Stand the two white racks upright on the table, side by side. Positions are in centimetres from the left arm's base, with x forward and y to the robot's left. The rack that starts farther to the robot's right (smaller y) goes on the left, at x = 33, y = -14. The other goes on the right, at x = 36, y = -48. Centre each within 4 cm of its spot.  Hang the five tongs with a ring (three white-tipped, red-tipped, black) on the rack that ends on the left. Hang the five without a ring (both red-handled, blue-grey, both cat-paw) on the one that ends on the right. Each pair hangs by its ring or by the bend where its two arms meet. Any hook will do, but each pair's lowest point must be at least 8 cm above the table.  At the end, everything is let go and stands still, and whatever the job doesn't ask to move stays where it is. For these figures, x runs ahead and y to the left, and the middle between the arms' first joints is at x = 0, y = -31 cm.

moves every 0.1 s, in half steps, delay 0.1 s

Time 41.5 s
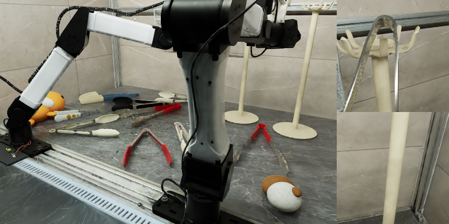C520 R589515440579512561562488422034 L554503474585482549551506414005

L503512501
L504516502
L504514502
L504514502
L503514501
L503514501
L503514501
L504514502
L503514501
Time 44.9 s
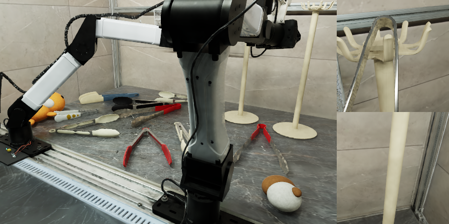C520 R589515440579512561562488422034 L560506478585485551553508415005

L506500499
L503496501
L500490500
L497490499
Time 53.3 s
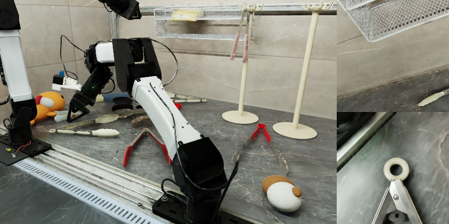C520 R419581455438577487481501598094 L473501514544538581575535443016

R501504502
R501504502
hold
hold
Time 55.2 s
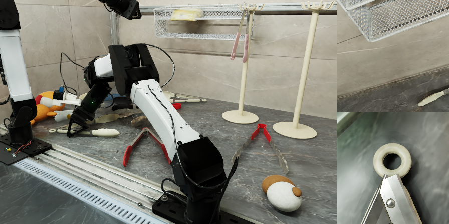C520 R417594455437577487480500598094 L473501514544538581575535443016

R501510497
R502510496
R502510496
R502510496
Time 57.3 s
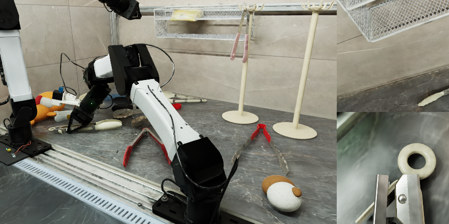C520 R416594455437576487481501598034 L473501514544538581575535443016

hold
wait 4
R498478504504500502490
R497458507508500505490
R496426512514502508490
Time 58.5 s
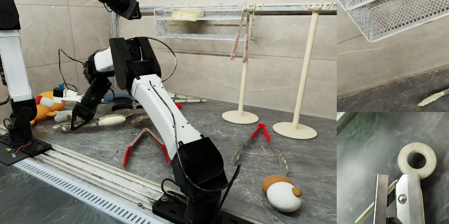C520 R421587455443582493487500599034 L473501514544538581575535443016

R571300562527554521490
R607326566525568517490
R623348570524576516490
R628368559528578515490
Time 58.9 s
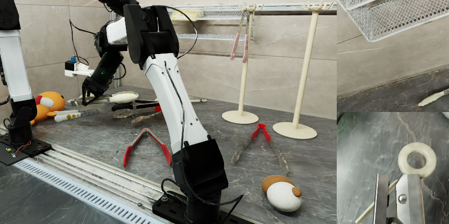C520 R440566458447583515518494598034 L473501514544538581575535443016

R627372553533578515490
R626366544546576517490
R627354546555576517490
R628346543565572518490
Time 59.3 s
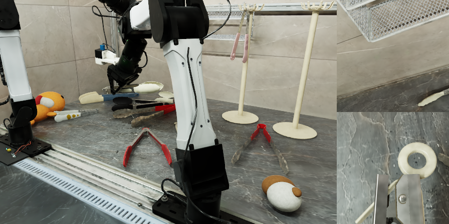C520 R465557457463584540555485582034 L473501514544538581575535443016

R627338546572570517490
R628338543576568516490 L506518499497498499500
R629338538579566517490 L512536497493494500500
R632340531582566518490 L524562497487494501500
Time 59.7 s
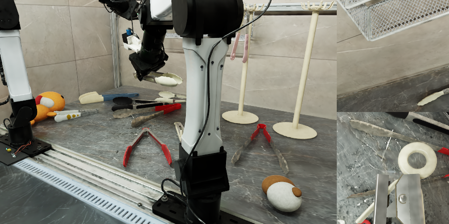C520 R488545456484572567579468553034 L473503514544539581575534443016

R636338526583566517490 L534576493482494502500
R639336522583566517490 L542596493479494504500
R641334519585566516490 L550608493476494503500
R641334511587566515490 L556624491472492503500
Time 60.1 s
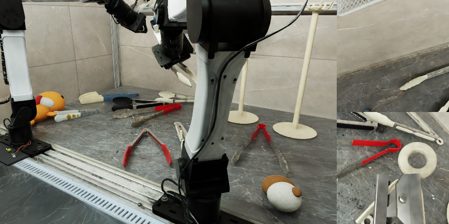C520 R512534454512553584591460513034 L481519512542550576574529439016

R644334505587564515490 L560632491469492500500
R643332499588564513490 L561634488470492497500
R644330493589564511490 L559634485469492496500
R637332486590562508490 L557622486470494493505
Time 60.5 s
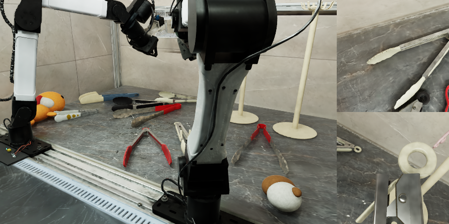C520 R535524451543533584588462470034 L490543510537564567575522438016

R634334481589562506490 L557612486470494490505
R626340476585558504490 L554602485472494489505
R618348474584554502490 L554594485474494488500
R609362479577546499490 L550584486478496490500
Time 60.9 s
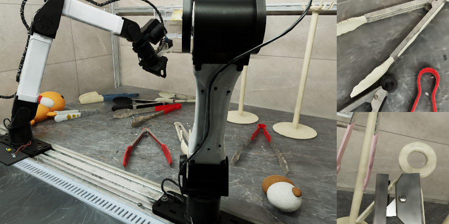C520 R557514447570515570571474435034 L497562508536573558577511438022

R604366482574542499490 L546572490482496490500
R596372495568532496490 L537558496486496490505
R588376505564522493490 L534546498491498489505
R573390519556512491490 L525538499495498491500
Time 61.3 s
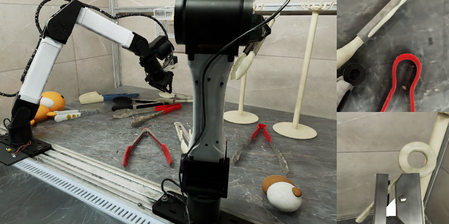C520 R574511445584507553554484417034 L502575507537577551579503439027

R563404527548504489490 L518538498
R548410532542498488490 L507538496497500499500
R541412531539494487490 L500536496498500504500
R527408528539492487490 L500524496
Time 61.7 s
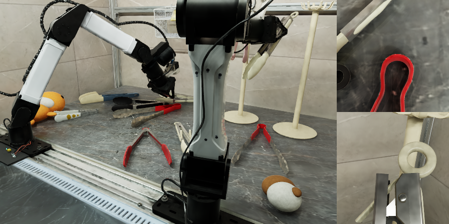C520 R584513447588507547547487413034 L504580507538578550579501439027

R521404527538492486490 L501514497
R511402521538492486490 L501508497
R504400518538490486490 L499508498
R501400516538490486490 L499508498
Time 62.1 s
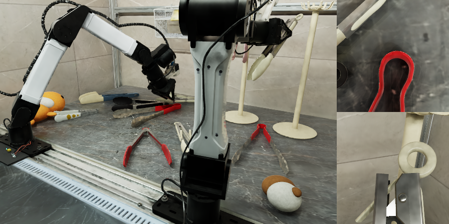C520 R587514448589507546546488412034 L504581506538578550579501439027

R500400514538490486490 L499508498
R500400514537490484490 L499508498
R500400514535490485490
R500408512534492486490
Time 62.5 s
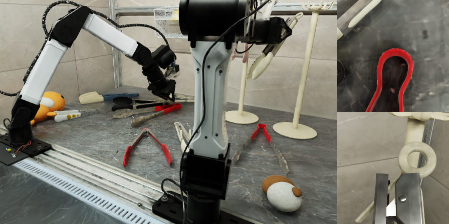C520 R587508449588503548548492413034 L504582506538578550579501439027

R497428507528494488490
R498456504521496492490
R498476501513498494490
R500484500508500497490
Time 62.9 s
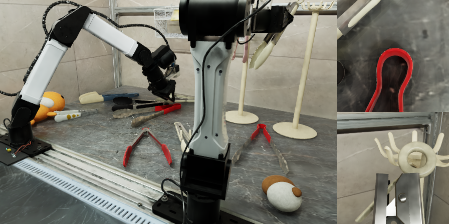C520 R587502450586496550550498414034 L504582506538578550579501439027

R502492499
hold
hold
hold
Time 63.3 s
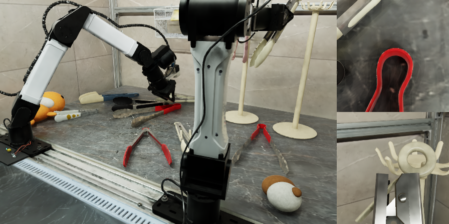C520 R587501450586494550550499414034 L504582506537578550579501439027

hold
R510500496 L503508498
R520500495500500500490 L510518496
R528502497 L513532499
R528504504 L514540500
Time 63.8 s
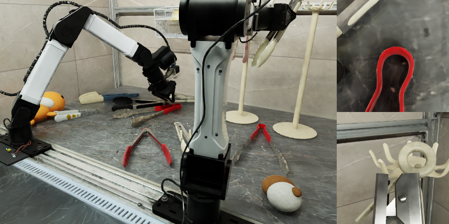C520 R590501449587494549549499413034 L504585506536579550579502439027

R523506511 L514538503
R518506514 L513532506
R510504513 L510526505501500494500
R506502510502498499490 L510522505503500493500
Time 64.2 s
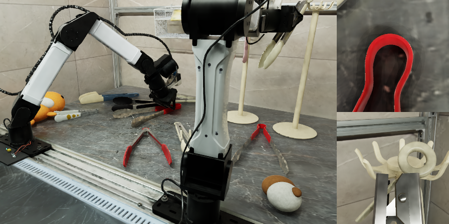C520 R594502451587495550550499413034 L505592506536579549579503439027

R506504506 L509518504501500494500
R507506503 L510516505
R507506500 L508514505
R507508500 L504516502
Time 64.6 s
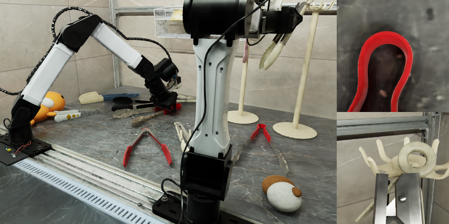C520 R594503452586494550550499413034 L506594506537578550579502439027

R507510500 L500516500
R507514500 L499516498
R506514499 L496516498
R505514497 L496516498
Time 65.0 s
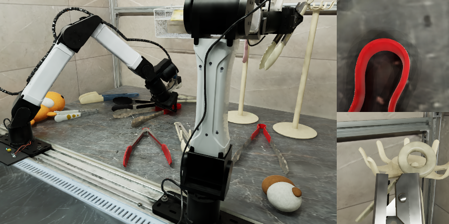C520 R595503452586493550550499413034 L506594507538577551579501439027

R503514498 L495516496
R503514498 L497516495
R503514498 L494516494
R503514498 L494516494
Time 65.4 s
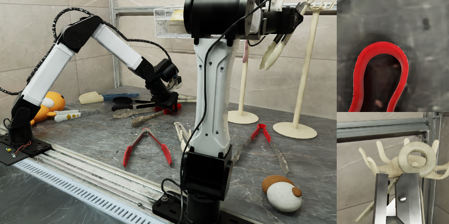C520 R595503452586493550550499413034 L507594507539576551579501439027

R503514498 L494512494498500504487
R502514496 L494506494498500504487
R502512496 L492506495496500505480
R502508499 L491506494496500505486
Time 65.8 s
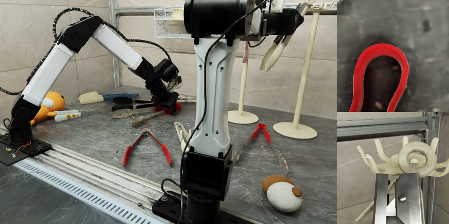C520 R595504452587494550550499413034 L507594507539576552579502439008

L493506493496500505493
L493506493496500505493
L492506495496500505493
L493506493495500503493
L494504494
L494504494
L494504494
L494504494
L494504494
L495504496
L494504494
L496504493
L497504495
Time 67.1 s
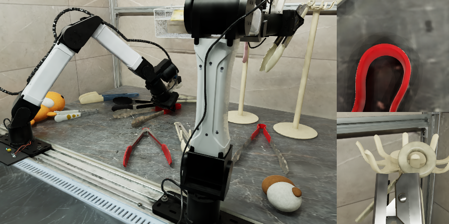C520 R595505452587494550550499413034 L507594507538576552580501440008

L495504496
L495504496
L497504495
L497504495
L495504496
L491488494497502507493
R501502502 L488472491496502509493
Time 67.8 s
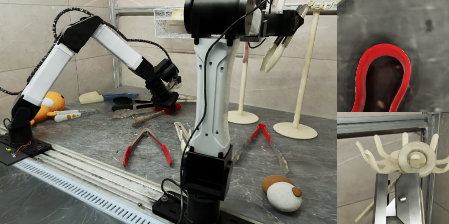C520 R595505452587494550550499413034 L507594507538577551580501440008

R502506503 L489442493496502509493
R502508503 L491414496498502508493
R500506504503500498490 L497372502
R500502504505498497490 L506334510507500496493
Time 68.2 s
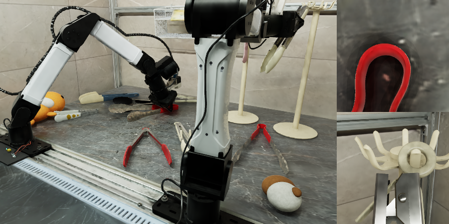C520 R596506452587495549549499413034 L502592503529586543578505438008

R503498505510498489490 L530282522515500479493
R503494505513498483490 L554236535526500463493
R504494507515498479490 L587204531539506431493
R504492507514498477490 L605194522547512409493
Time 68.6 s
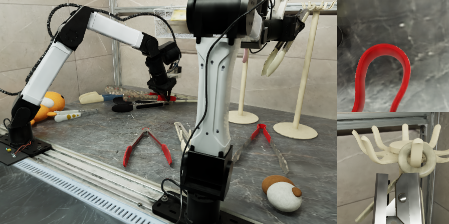C520 R598509453587489548549500413034 L504569501531586540577502436008

R501488506516496476490 L608208499551518396493
R500486504515496474490 L615216488554522386493
R503496505512496478490 L608220480553524385493
R507506507509498480490 L607206479556526381493
